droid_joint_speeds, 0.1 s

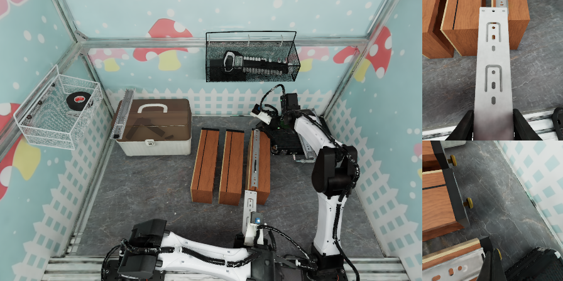R joints 7 126 110 -39 -30 -51, 544 -165 139, 45 53 -72, 86 -46 19, 0. L joints -98 109 92 -73 -44 -87, 68 -65 154, 69 -8 -72, -15 -99 -3, 41. Camera -127 57 873, 63 -1 -78, 0 -100 1

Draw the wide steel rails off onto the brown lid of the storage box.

[0.00, -0.04, 0.16, -0.07, -0.05, -0.03, 1.00, 0.27, -0.77, -0.47, 0.18, -0.05, 0.52, 1.00]
